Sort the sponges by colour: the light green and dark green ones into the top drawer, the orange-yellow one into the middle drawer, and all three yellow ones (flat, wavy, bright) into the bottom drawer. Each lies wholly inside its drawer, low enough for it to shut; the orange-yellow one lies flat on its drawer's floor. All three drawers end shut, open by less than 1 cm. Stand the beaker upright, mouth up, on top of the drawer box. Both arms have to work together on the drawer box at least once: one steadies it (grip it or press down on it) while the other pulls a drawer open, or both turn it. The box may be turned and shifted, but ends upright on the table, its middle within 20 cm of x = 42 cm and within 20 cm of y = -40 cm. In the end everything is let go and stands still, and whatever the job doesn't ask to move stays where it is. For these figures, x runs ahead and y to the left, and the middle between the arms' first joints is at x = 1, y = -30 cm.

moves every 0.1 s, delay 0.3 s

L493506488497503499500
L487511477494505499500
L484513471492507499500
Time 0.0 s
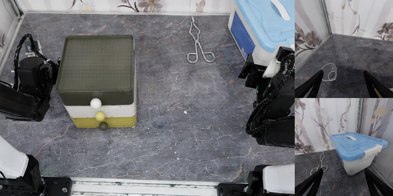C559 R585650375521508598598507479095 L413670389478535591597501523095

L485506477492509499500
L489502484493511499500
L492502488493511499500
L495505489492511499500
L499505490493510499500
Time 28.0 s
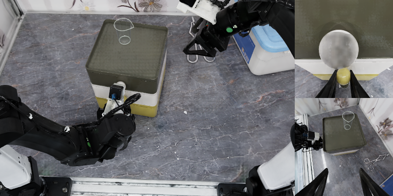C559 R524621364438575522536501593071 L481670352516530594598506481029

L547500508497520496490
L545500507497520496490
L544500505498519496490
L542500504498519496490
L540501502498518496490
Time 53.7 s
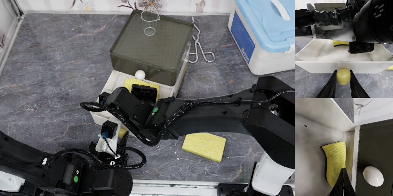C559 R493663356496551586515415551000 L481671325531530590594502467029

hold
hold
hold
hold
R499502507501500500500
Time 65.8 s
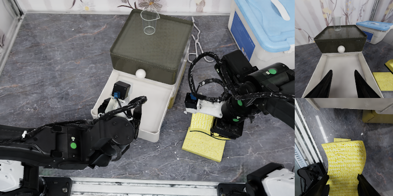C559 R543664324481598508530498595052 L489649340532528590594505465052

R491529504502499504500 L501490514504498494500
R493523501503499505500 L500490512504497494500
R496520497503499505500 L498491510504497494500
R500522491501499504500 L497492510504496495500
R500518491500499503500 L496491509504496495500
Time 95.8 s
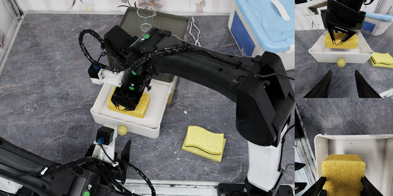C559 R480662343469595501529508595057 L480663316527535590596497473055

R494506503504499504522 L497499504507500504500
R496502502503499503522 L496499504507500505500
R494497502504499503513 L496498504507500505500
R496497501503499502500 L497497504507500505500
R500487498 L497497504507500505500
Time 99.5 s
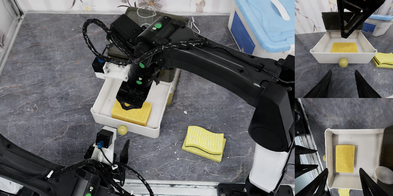C559 R487651340470595503528506596069 L479665317526530592596501472055

R531496489503500499493 L520500515
R531499489503499498484 L515501516500504501500
R535501487503499497484 L510503520500504501500
R544503483503500496490 L507504527
R545499483503500497487 L511501533499503498500
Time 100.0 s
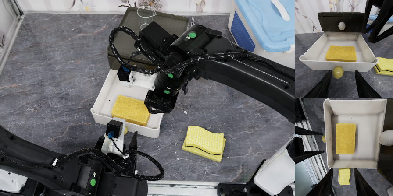C559 R503649335474596507529501596044 L485664323524530592597500474055

R544499484503499497488 L515497537500504497500
R535501486502499497494 L515496533500505496500
R532503486501499496491 L516497534501505497500
R531504486501499496492 L516498535501506497500
R528504487501499496495 L514498531501505497500
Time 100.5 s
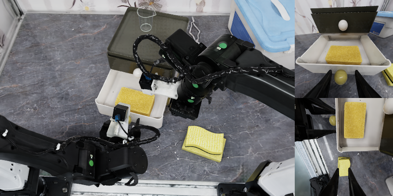C559 R517649330477597510529497596021 L486667336521533592597503476055

R527504487501499497495 L515496534502505497506
R525503488501499497495 L517493537502506496506
R522504489 L517491534502505495500
R520504490 L518488533503505494500
R519504490500499498500 L518488530503505494500
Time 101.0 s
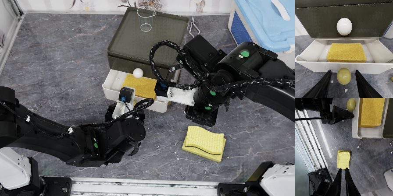C559 R526650326480597512528494596008 L488670349521535591597505476059

R516504491500500498495 L516490529503505494500
R513504492500499498495 L515490526504504495500
R509504493 L513492520504504495500
R507505494 L512493517504504495500
R506504494 L510493514504503495500
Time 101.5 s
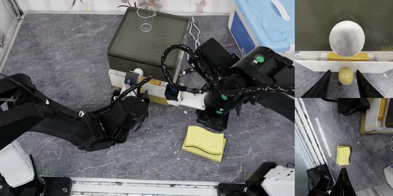C559 R532650324482597513528492596000 L490672361522536591597505475060

R506504495 L509493512504503495500
R505504494 L507494507503503495500
R504503495 L505495504503502495500
R502501497 L502495500503502496500
L500496496503501496500
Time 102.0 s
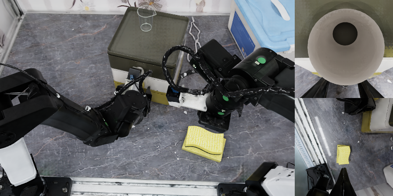C559 R533650323483598513527492596000 L492673365524535591596504473060

L497494489503501496500
L495492482502501497500
L493488478503501496500
L494482476503500495500
L495477478504499494500
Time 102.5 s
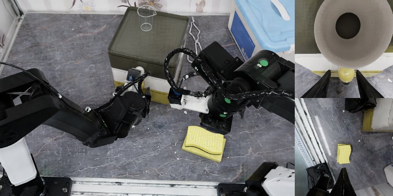C559 R534651322483598513527492596000 L491675364524536590596504473060

L495476479503498495500
L496493481503498496496
L496509482502498497500
L496515488501498498500
L496517495502498497500
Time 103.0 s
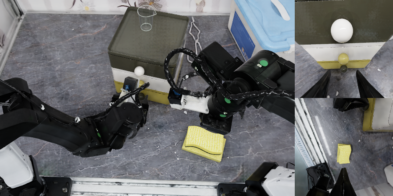C559 R534651322483598513527492596000 L491670355527534590595503470060

L497512501503498494500
L498511502503498494500
L498508502503499494500
L500502502504499493500
L500500502504499493500
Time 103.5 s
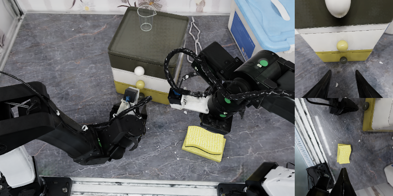C559 R534651322483598513527492596000 L490678351525536590596506471057

L500500502503499494500
L499500502503499494500
L498501501503499495500
L497502501503499496500
L497498501503499496500
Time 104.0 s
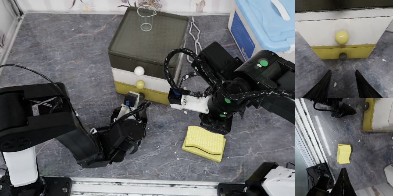C559 R534651322483598513527492596000 L490683351526535590596505471057

L498495502503499496500
L498493502503499496500
L498494501503499496500
L497494501502499497500
L497495501502499497500
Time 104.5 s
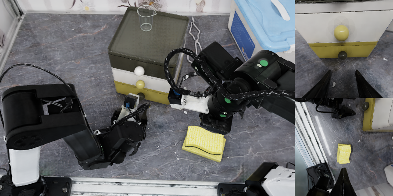C559 R534651322483598513528492596000 L490686351526535590596503471057

L497495501
L499495501
L499497501
L500498501
hold
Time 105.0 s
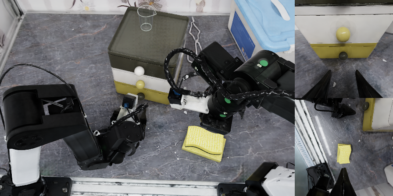C559 R534651322483598513528492596000 L489685351526533591596501472057

hold
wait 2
R500500500500500500506 L505503514
L510506528
L513506528
L516505526
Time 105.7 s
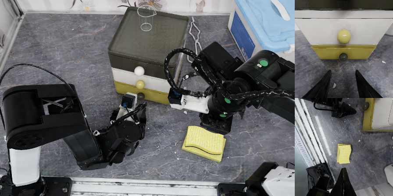C559 R534651322483598513528492596000 L489684352526532591596500472057

L516505523500504499500
L514505518500504499495
L511503512500504498495
L510500504500504498491
L511498501500504498491
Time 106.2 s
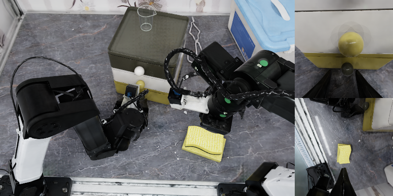C559 R534651322483598513528492596000 L490687363522532592597503476056

L509499501500504498491
L508499501500503498491
L507499501500502498491
L505499501500501499491
L503499501500500499491
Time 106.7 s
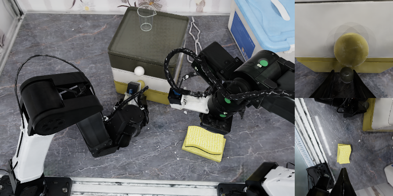C559 R534651322483598513528492596000 L491688365524532592597503474043

L501499501500500499491
L494499487500499500491
L488498473500499500495
L484498469500499500495
R487505507501500500500 L482499466500498500495
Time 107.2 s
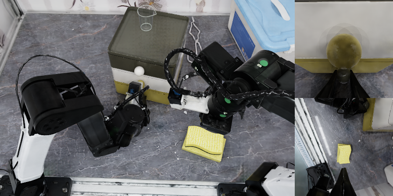C559 R534651322483598513528492596000 L493688365526532591596501472030

R475509514502500500500 L483500468500498500506
R463513520504500501500 L483501466
R466510521504500502500 L484501473
R463506523506501504500 L483502473
R460504525507501505500 L482503471
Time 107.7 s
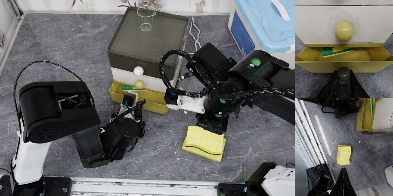C559 R531653323485598512527493596000 L489688354527532591596501471030

R453505528508500505500 L479504466499497500500
R459503525507501505500 L480504472499497500500
R459504525507501505500 L480504472499497501500
R458505523507501505500 L481503471499497501500
R456506522507500505500 L479504469499496501500
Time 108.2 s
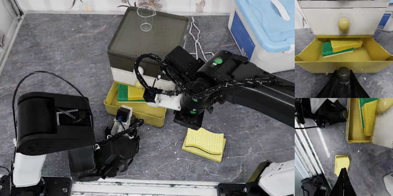C559 R519659330485598514526490596000 L486688342528530591596501470030

R463505519507500504500 L481503475499496501500
R468504517506500504500 L486502482499497501500
R472502516506500504500 L489502487499497501500
R473502514506500504500 L491501490499497501500
R476503512505500504500 L493500491499497501500
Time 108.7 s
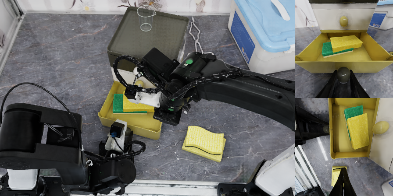C559 R507664336484597518526486596000 L482688332528530591596501471030

R478501511505500504500 L494500492
R480500511504500504500 L494500493
R480500510504500503500 L494499494
R480500509504500503500 L495499494
R480501509504500503500 L495499494
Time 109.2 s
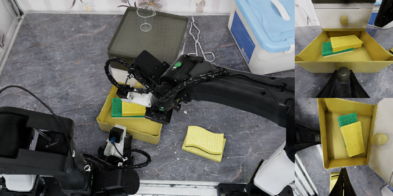C559 R502666338483596522526483595000 L482688328526531591596501472030

R483500508503500503500 L496499495
R486498508503500503500 L495499496
R487497507503500503500 L495498497
R488496507503500503500 L495499497
R489496506502500502500 L495499498
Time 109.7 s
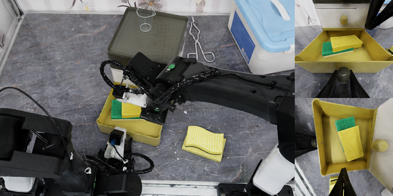C559 R499668339482596523526482595000 L482688327525531592596501473030

R489497505 L495498498
R491497505 L496499498
R495499502 L496499499
R498500501 L497499500
L498499501
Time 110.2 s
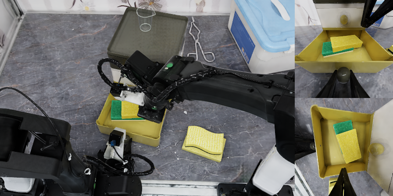C559 R497667341481595524527481594000 L482688326525531591596501473030

L498499501
L498499501
L498499501
L498499501
hold
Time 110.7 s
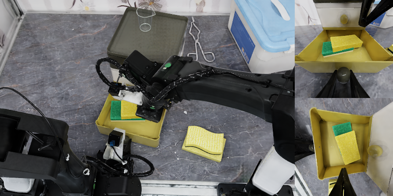C559 R496667341480595525527481594000 L482688326525532591596501473030

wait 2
R487507500499499502490
R474515500498499504500
R463521500498498506500
R472516500498499505500
R473517500498499507500
R472520501498499509500
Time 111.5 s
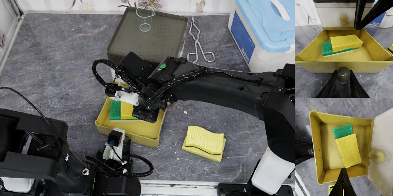C559 R492670342480595525526481595000 L481688326526532591596501473030

R473521500497499509500
R483527495503499505500
R494530491509499502500
R500524491508499500500
R502514497506500500500
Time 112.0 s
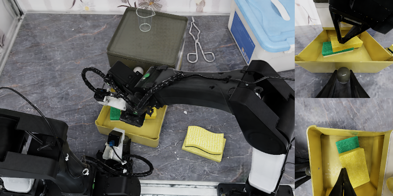C559 R483679343474594524526483595000 L481688326526532591596501473030

R500500514512502500500
R503497522518502498500
R509499522521502495500
R512502518522500493500
R515503519519500493500
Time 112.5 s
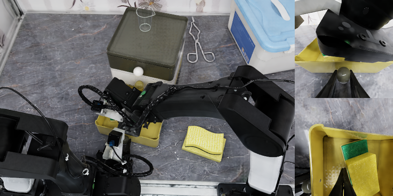C559 R480684341473591532525474593000 L481688326526532591596501473030

R517502523517501493500
R517500528515502494500
R517500529514502494500
R519503529512502493500
R521506527512502492500
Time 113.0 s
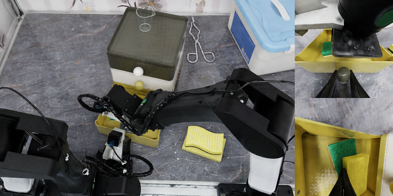C559 R483684347479583551523453585000 L481688326526532591596501473030

R518507519508501493500
R514506511506501494500
R515504493496501496500
R519502479489503497500
R518495473482504497500
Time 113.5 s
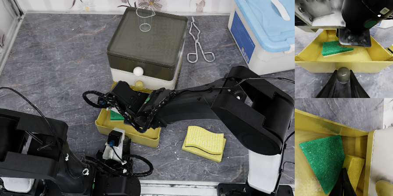C559 R486684355484577562521442578000 L481688326526532591596501473030

R513484472478504498500
R501478480479501497516
R496480486481498495516
R499490486482495491528
R504502485482494487517
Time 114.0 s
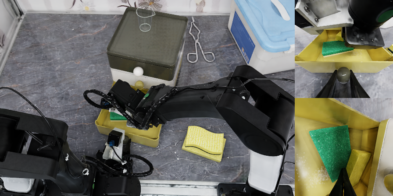C559 R489683350489585551522452585002 L481688326526532591596501473030

R509510484481493484525
R509509485481492484517
R507504486481492485525
R507501487482491486517
R507502489484492487525
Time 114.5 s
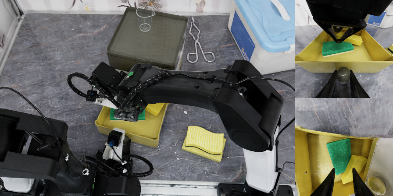C559 R482676348490593535515467593043 L481688326526532591596501473030

R509504490486494488516
R510505492488495490509
R509505494489496491500
R508504495490496492500
R506503497491497492500
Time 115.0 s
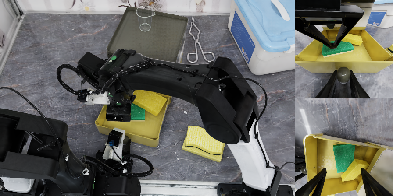C559 R477675347497598521505479598079 L481688326526532591596501473030

R508504496492497493500
R511505495493498494500
R514505494494499494500
R513505495494499495500
R511504496495499496500
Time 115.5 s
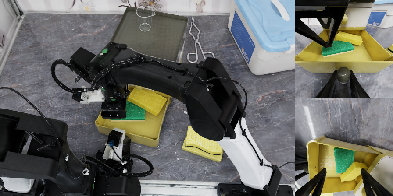C559 R475674348500599516501484599080 L481688326526532591596501473030

R510505497495499496500
R509504498496500497500
R506503498497500498500
R503501498
R501500498
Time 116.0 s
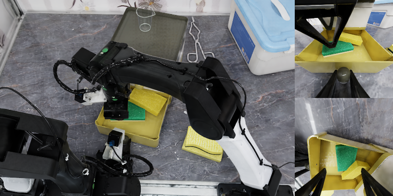C559 R477674347502599513500487599080 L481687326526532591596501473030

hold
hold
hold
R497508505
R494515511
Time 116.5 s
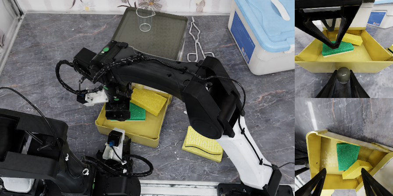C559 R478675347504599510500490599080 L481687326526532591596501473030

R493521515
R492523518
R494514514
R493504510502499503500
R491503507503499503500
R490508506502499503500
R492513506502500502500
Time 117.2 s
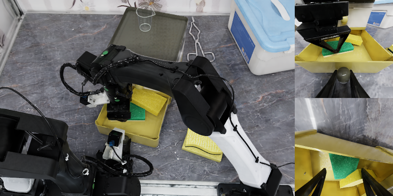C559 R478683350507599509500491600080 L481687326526532591596501473030

R493517504
R496518503
R498519501
R500516500
R500513500
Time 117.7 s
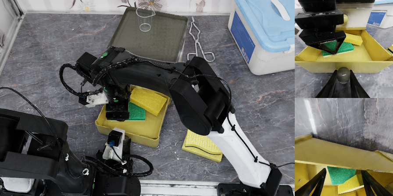C559 R476686351505599510499490600080 L481687326526532591596501473030

R499509501
R499506501
R499504501501500501492
R499504501501500501492
R500504501501500500484
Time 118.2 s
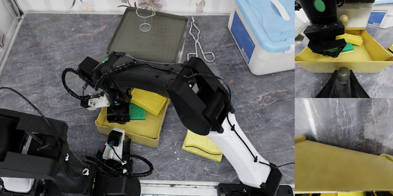C559 R477690351505599510499490600080 L481687326526532591596501473030

R500503501501500500484
R500503502502500500486
R500502503502500500494
R500501496502505500500
R500500489502509501500
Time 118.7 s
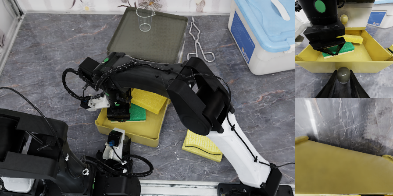C559 R477690350504600508499492600059 L481687326525532591596501473030

R502492483502512501500
R504485477502513501507
R504466476500510500500
R504447479499506501500
R495430489500504502500
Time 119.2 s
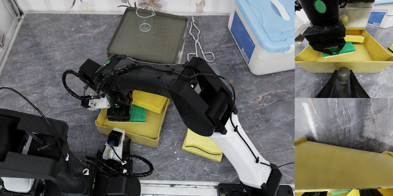C559 R477690349504599511506489599057 L481688326525532591596501473030

R485416498501503504500
R487432499501502503500
R499463492
R514498486494501492500
R514507487494501492500
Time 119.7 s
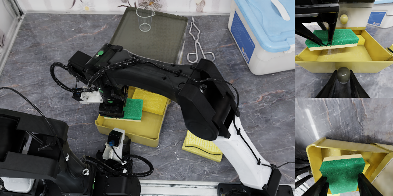C559 R473672347500599514513486598057 L481688326525532591596501473030

R508504491496501495500
R504500493497501498500
R502499494
R500499496
R499499497
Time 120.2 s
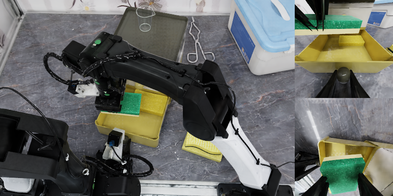C559 R474667346503599512513488598057 L481688326525532591596502473030

R498499498
R498499500
R498499500
R498499501
R498499501
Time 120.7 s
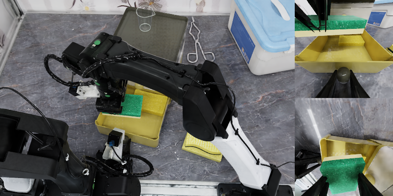C559 R475667344505599510513489599057 L481688326525532591596502473030

R499499501
R499499501
R499499501
R499499501
R499499501
R513495498501501500500 L500500500500500500509
R527491495501502500500
R540487493501503500500
R542476494503504504500 L497501499500500500517
R541471497504505506500 L493503499500500499517
R542474498504505506500 L491508498497502500510
